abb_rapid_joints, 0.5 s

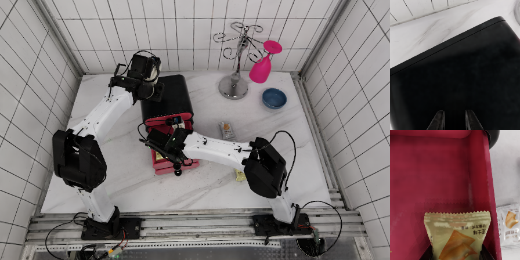R joints 62 120 98 -60 32 53, 277 37 98, 52 -15 -84, 7 -97 21, 39. L joints -18 104 93 -39 -1 -1, 469 149 201, 60 -19 -78, -31 -95 0, 22. Camera -109 22 884, 50 -2 -86, -3 -100 1
T_ROB_R: MoveAbsJ [62.2,120.3,97.6,-59.9,31.9,53.0], vmax, fine, tool0;
T_ROB_R: g_MoveTo 38.6;
T_ROB_L: MoveAbsJ [-18.3,104.3,93.3,-39.3,-0.6,-0.7], vmax, fine, tool0;
T_ROB_L: g_MoveTo 22.3;

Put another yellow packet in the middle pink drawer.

T_ROB_R: MoveAbsJ [62.2,120.2,97.5,-59.2,31.6,53.5], vmax, fine, tool0;
T_ROB_R: g_MoveTo 38.3;
T_ROB_L: MoveAbsJ [-18.5,105.9,92.3,-40.4,-0.5,-0.7], vmax, fine, tool0;
T_ROB_L: g_MoveTo 21.7;
